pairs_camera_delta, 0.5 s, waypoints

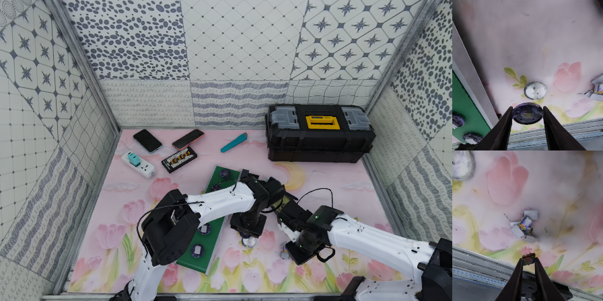R 228 330 800, -1 63 77, 87 -38 32, 16. L 66 270 849, -3 65 76, 93 29 -22, 43. Camera 887, 0 -64 -77

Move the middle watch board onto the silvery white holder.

R: position x=+7 y=+12 z=-8 rotation rx=-0.5 ry=+8.1 rz=+8.9 grip=-4 | L: position x=+12 y=+9 z=-10 rotation rx=+0.8 ry=-0.2 rz=-1.8 grip=-11
